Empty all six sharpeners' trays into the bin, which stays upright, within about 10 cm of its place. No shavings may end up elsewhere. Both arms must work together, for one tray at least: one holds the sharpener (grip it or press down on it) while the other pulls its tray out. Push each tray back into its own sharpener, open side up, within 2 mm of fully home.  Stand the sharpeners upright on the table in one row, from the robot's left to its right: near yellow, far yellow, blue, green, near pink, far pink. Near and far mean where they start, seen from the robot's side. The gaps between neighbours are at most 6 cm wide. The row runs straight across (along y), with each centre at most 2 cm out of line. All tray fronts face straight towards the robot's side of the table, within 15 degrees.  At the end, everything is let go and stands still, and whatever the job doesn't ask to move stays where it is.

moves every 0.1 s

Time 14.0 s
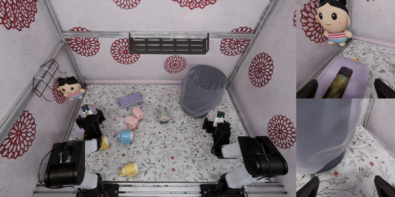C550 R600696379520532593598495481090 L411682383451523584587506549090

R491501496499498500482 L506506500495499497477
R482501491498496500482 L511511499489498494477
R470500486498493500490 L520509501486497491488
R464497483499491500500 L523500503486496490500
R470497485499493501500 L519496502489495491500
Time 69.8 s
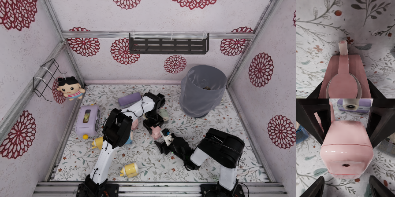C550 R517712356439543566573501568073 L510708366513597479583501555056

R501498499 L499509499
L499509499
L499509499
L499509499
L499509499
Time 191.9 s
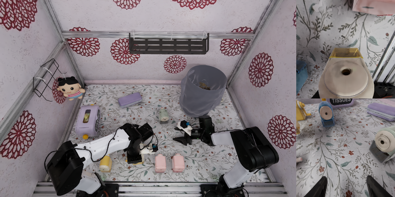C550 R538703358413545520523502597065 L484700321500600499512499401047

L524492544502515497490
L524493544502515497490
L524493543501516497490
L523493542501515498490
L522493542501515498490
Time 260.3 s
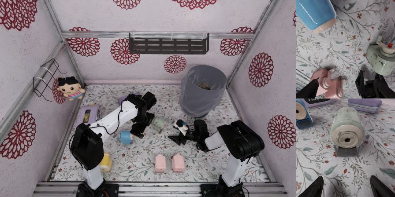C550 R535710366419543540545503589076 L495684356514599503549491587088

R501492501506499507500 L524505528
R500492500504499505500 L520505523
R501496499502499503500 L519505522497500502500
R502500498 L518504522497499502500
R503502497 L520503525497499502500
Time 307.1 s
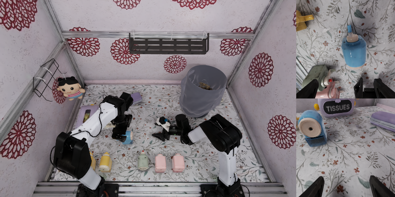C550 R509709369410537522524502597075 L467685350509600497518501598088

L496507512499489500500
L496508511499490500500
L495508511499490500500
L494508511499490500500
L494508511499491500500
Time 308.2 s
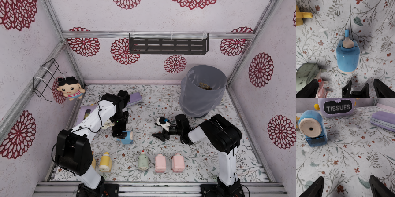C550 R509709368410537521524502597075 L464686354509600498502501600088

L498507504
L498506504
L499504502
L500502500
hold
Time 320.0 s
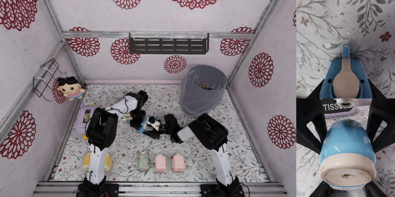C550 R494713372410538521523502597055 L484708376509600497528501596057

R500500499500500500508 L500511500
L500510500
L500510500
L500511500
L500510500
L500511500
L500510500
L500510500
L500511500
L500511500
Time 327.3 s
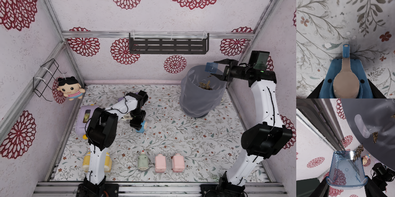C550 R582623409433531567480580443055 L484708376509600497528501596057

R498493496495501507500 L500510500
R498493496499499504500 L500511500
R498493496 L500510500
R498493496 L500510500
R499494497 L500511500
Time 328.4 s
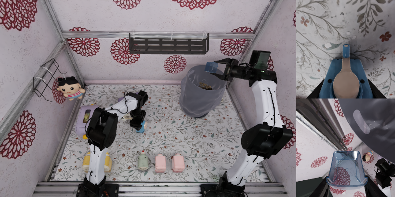C550 R582621408431530566476577440055 L484708376509600497528501596057

R500498499 L499511500
L500510500
L500510500
R500499499514494485506 L499511500
R500499499529487471500 L499511500
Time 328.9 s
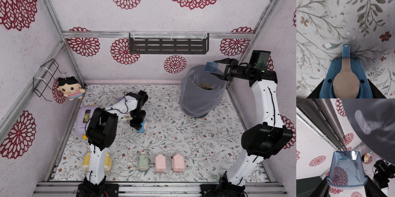C550 R582621408431530566483582445055 L484708376509600497528501596057

R500500499540482460500 L500510500
R500502500546479454500 L500510500
R500502500549478451500 L500511500
R500502500551477450500 L500511500
R500502501552477449500 L500510500
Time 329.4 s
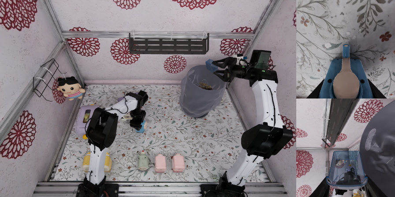C550 R582621408430531564540592500055 L484708376509600497528501596057

R500502501552477449500 L499511500
R487501494541482461500 L500510500
R474501487530486474500 L499510500
R465503480520490484500 L499510500
R458501479516491489500 L500511500
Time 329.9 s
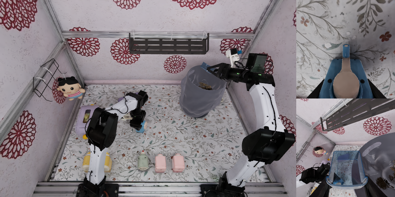C550 R575622403428532561565562544055 L484708376509600497528501596057

R461501482514493491500 L500511500
R465507485512495492500 L500510500
R467514486510496493500 L499510500
R466518485509496494500 L499510500
R478512492507498495500 L500510500
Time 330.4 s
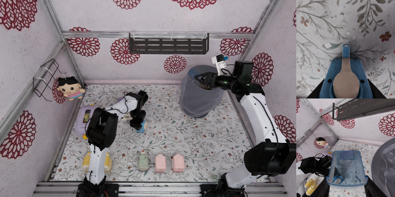C550 R559625394423531556563551558055 L484708376509600497528501596057

R479513492508498495500 L500511500
R478517491508498495500 L500510500
R472526486508496494500 L499510500
R477518491507497495500 L499510500
R481519493508498495500 L500510500
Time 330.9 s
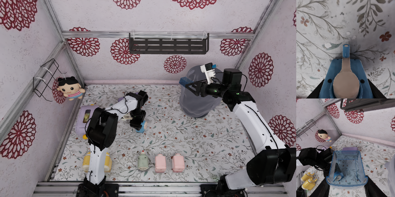C550 R549632388421531553561543566055 L484708376509600497529501596057

R482523493509499495500 L500511500
R477532489508498494500 L500510500
R481522493507498495500 L500510500
R484522495508499495500 L500510500
R486526495509499495500 L499510500
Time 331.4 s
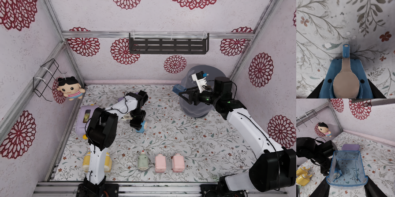C550 R542642383420532551560534572055 L484708376509600497529501596057

R483537492508498494500 L500511500
R486527495506498495500 L499510500
R487526496507499495500 L499511500
R487528496509499495500 L500510500
R483540491508498494500 L500511500
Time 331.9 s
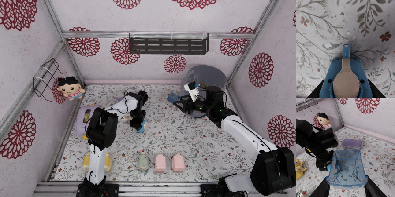C550 R536654379419535548557526578055 L484708376509600497529501596057

R488529494506499496500 L499511500
R488526496508500496500 L499511500
R487528497509500496500 L499510500
R482540492508498495500 L500510500
R487532496506499496500 L500510500
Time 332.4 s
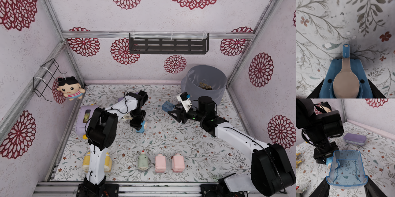C550 R530666374419536546554517582055 L484708376509600497529501596057

R488532498506500496500 L499511500
R487534497507500495500 L499511500
R483543493507498494500 L500511500
R488535495504499495500 L500511500
R489534497505500496500 L499510500
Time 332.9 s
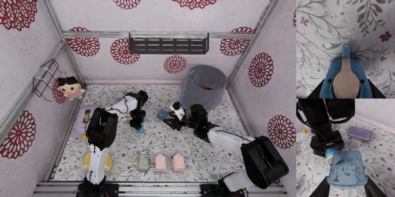C550 R524678371419538544551509586055 L484708376509600497529501596057

R488533496506500497500 L500511500
R483543492506499496500 L500511500
R489535494504500496500 L499510500
R490532497504501497500 L499511500
R490531500505501499500 L500511500
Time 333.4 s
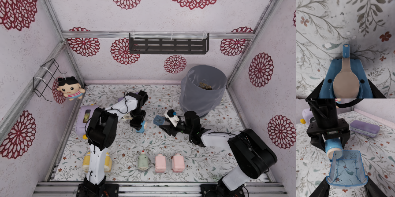C550 R519689369419539543548502588055 L484708376509600497529501596057

R487543497504501498500 L500510500
R491537495 L500510500
R493531498501502499500 L500511500
R494523502502503501500 L499510500
R495527502 L499510500
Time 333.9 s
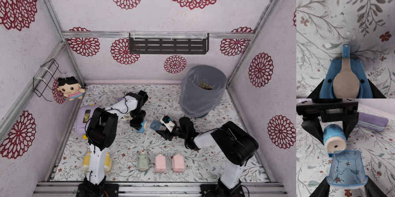C550 R515703368419541542546500589055 L484708376509600497529501596057

R495528500499502500500 L500510500
R497517500 L499511500
R496513499 L500510500
R495512499499502500500 L500510500
R494515498 L499510500
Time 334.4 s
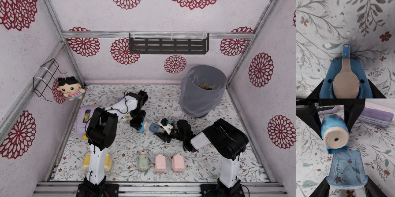C550 R513708367419541542546499589055 L484708376509600497529501596057

R495515499497503499500 L499511500
R495514499498503500500 L500511500
R496514499498503500500 L500510500
R496515499497503500500 L499511500
R497512500497503500500 L500510500
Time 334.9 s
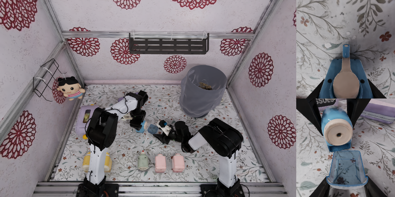C550 R511712367420543541546499589055 L484708376509600497529501596057

R498508500498503500500 L500510500
R499507500498503500500 L499511500
R500507499498503500500 L499511500
R500507499497502500500 L499510500
R500507499497502500500 L499511500
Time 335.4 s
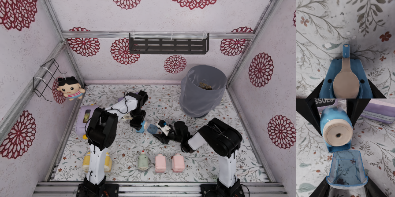C550 R511712367420543542546500589055 L484708376509600497529501596057

R500507499498502500500 L500511500
R501505499 L500511500
R501503500 L500510500
L499510500
R501502499 L499511500
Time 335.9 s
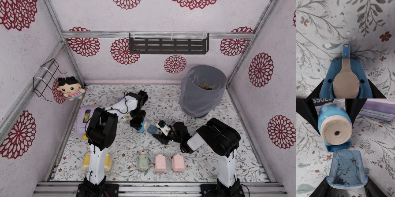C550 R511713367420543543548501588055 L484708376509600497529501596057

R501502499 L500511500
R501501499 L499510500
R501501498 L500510500
R501501498 L500511500
R501501498 L499511500
L499510500
L499510500
R496501500500500501500 L500510500
R492500501 L500511500
R488500501501500502500 L500510500
R486500503501500503500 L499510500
R489500504 L499511500
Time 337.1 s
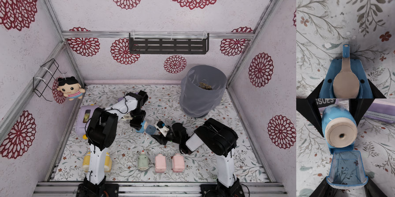C550 R508713367419541543547501588055 L484708376509600497529501596057

R491500504 L499511500
R491500504501501502500 L500511500
R491500504 L500511500
R491500504 L499510500
R492500504501501502500 L500510500
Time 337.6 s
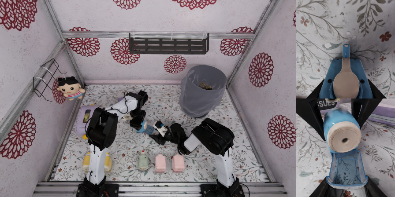C550 R505713367418539543547501588055 L484708376509600497529501596057

R494500504 L500510500
R495500503 L499510500
R497500503501500501500 L499511500
R497501503 L500510500
R498501503 L499510500
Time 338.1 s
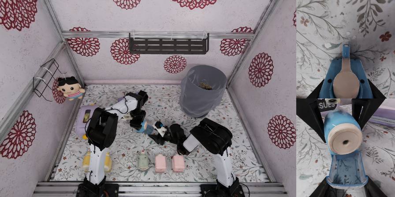C550 R504713367418537544547501588055 L484708376509600497529501596057

R498501503 L499510500
R498501502 L500510500
L500510500
L499510500
L499511500
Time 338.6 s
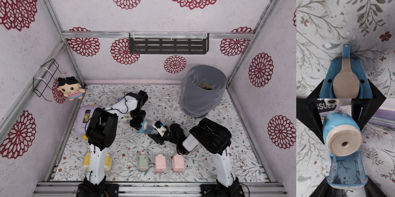C550 R504713368418536544547500588055 L484708376509600497529501596057

L499510500
L500511500
L500510500
L499511500
L499510500
L499510500
L500510500
R501501496 L500510500
R501501493 L500510500
R500501489 L500510500
R500501485 L499510500
R500501486 L499511500
R500502488 L499511500
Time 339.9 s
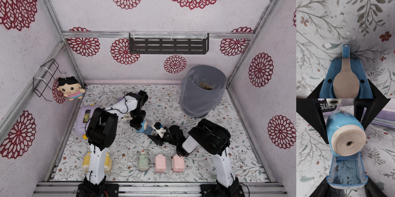C550 R503713366418536546549499587055 L484708376509600497529501596057

R501502491 L500510500
R502502491 L499511500
R500502491497498499500 L499510500
R498502490497497499500 L499510500
R497503492497493499500 L500510500
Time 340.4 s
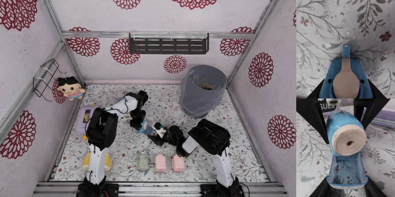C550 R503713366419536546549500587055 L484708376509600497529501596057

R496503494497489499500 L499511500
R495503496498488499500 L499511500
R495502498498488499500 L500510500
R496502500499489499500 L500510500
R496501500500490500500 L499510500
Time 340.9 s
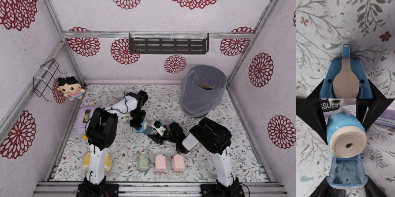C550 R502713367416537539542501591055 L484708376509600497529501596057

R497501499500492500500 L499511500
R498501497500494500500 L499511500
R499501497500495500500 L499510500
R499501497500496500500 L500510500
R499501497500496500500 L500510500
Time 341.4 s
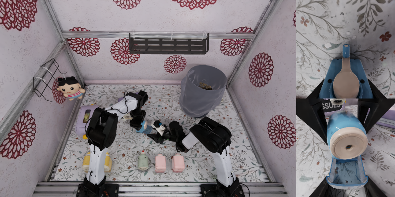C550 R502713368415537537540501592055 L484708376509600497529501596057

R499501497500496500500 L499511500
R499501497499496500500 L499510500
R499501496499497500500 L500510500
R499501496 L499510500
R499501496 L499510500
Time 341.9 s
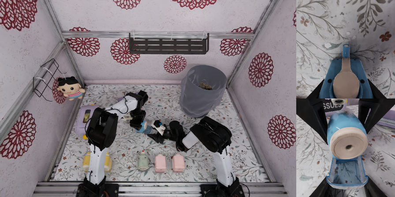C550 R502713368414537535538501592055 L484708376509600497529501596057

R499501496 L499511500
R499501497 L500510500
R499501497 L500510500
R496502498498493499500 L499510500
R493503500498487498500 L499510500
R487502504498487498500 L500511500
R483502507499489499500 L499511500
R482501507499493499500 L499510500
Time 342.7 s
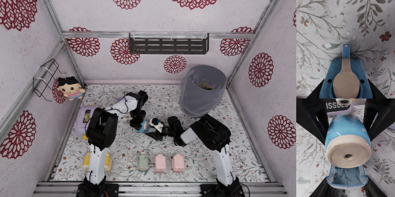C550 R498713370411538524526501596055 L484708376509600497529501596057

R481501508499495500500 L499510500
R484500507 L500511500
R486500506 L500511500
R491501504 L500510500
R494501503 L500510500
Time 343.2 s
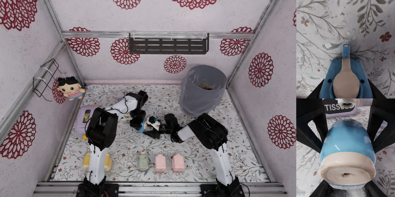C550 R494713372409537519521502598055 L484708376509600497528501596057

R494500503 L500511500
R494500503 L500510500
R497501502 L500510500
R500500502 L500511500
L500510500
L500511500
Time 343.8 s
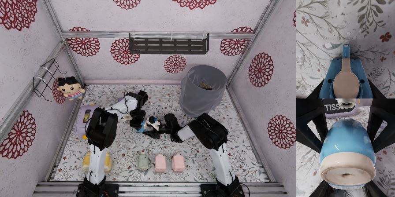C550 R494713372409537519521502598055 L484708376509600497528501596057

R500501501500503500521 L500510500
R500501502500503500521 L500511500
R500500503501503500514 L500510500
R505499508501504500500 L500510500
R505499508502504500500 L500511500
